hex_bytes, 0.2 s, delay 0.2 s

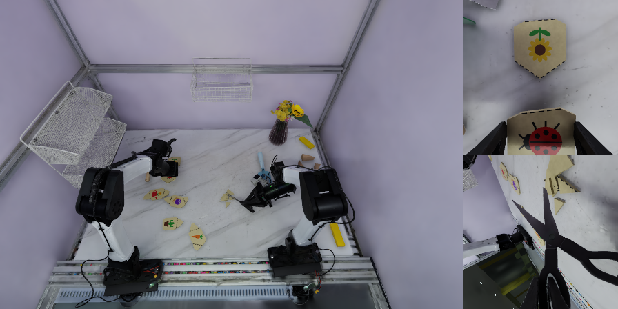R 68 815 388, -86 46 -22, 50 85 -16, 8. L -297 853 564, 1 92 39, 100 -2 1, 67. Camera 904, 0 79 62, 100 0 0

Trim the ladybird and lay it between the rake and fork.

800800800800800800FFF7E180184B800800800597
